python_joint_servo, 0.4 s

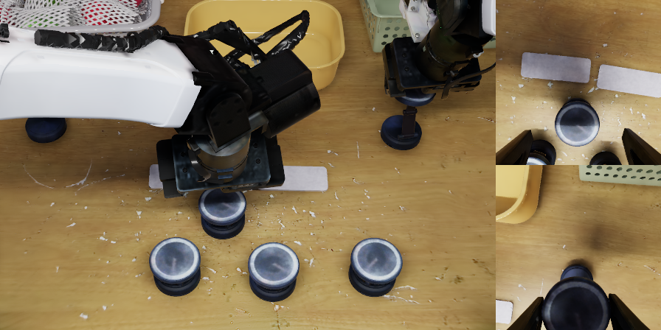R joints 10 95 65 -34 1 3, 382 -233 103, 43 7 -90, 13 -99 -1, 61. L joints -60 102 72 -49 -21 -66, 236 24 90, 40 4 -92, 14 -99 1, 86. Camera -258 -1 726, 63 -1 -78, -1 -100 0
right.servo_j([0.177, 1.658, 1.128, -0.586, 0.013, 0.048])
right.gripper.move(0.061)
left.servo_j([-1.050, 1.779, 1.256, -0.857, -0.369, -1.143])
left.gripper.move(0.086)

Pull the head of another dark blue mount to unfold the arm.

right.servo_j([0.176, 1.659, 1.119, -0.606, 0.028, 0.050])
right.gripper.move(0.019)
left.servo_j([-1.057, 1.783, 1.254, -0.883, -0.397, -1.156])
left.gripper.move(0.088)
